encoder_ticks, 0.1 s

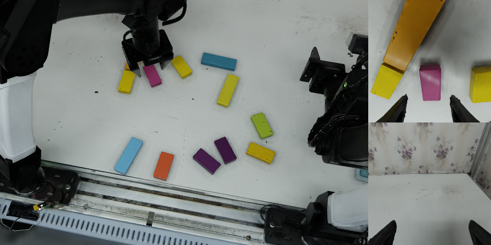R joints -2 89 13 64 3 0, 363 -306 130, 98 -3 -18, -3 -100 0, 91. L joints -32 117 84 -58 1 -63, 318 107 43, -2 1 -100, 52 -85 -2, 54. Camera -131 -61 720, 43 8 -90, 18 -98 0
2030,3055,2193,2776,2076,2050,91,1679,3384,3004,1392,2059,1333,54

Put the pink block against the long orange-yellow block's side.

2030,3055,2193,2776,2076,2050,91,1681,3386,3010,1397,2061,1307,54
